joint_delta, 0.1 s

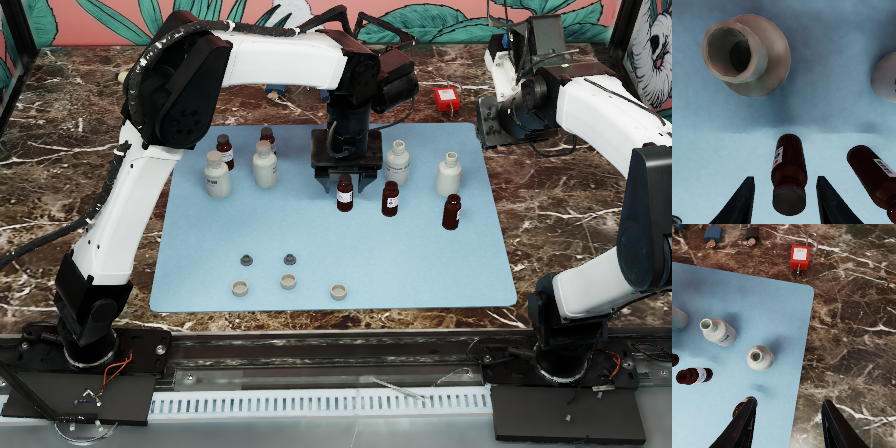R joints 11 61 46 -34 0 -2, 297 -236 161, 63 15 -76, 24 -97 0, 47. L joints -51 123 100 -63 -8 -54, 282 -18 58, 13 4 -99, 5 -100 -3, 45. Camera -576 -33 862, 69 2 -72, 3 -100 0

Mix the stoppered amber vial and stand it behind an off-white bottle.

R498500509493492494499 L500491502504495501499
